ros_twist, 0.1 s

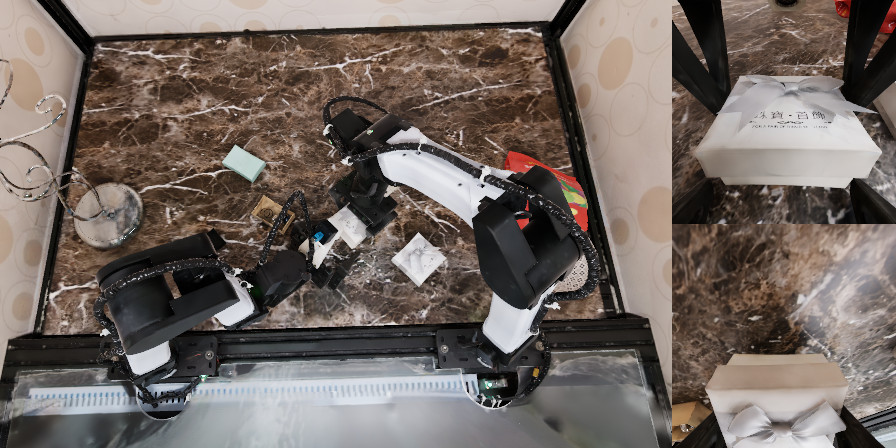R 249 -66 62, -18 17 -97, -75 -67 2, 75. L 216 -26 20, 60 -68 -42, -75 -66 1, 94. Camera 4 -27 811, 30 0 -95, -3 -100 -1

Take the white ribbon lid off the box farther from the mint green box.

right_twist: {linear: {x: 0.000, y: 0.000, z: 0.000}, angular: {x: 0.00, y: 0.00, z: 0.00}}
right_gripper: {position: 0.072}
left_twist: {linear: {x: -0.001, y: 0.005, z: 0.000}, angular: {x: -0.01, y: 0.04, z: -0.01}}
left_gripper: {position: 0.094}
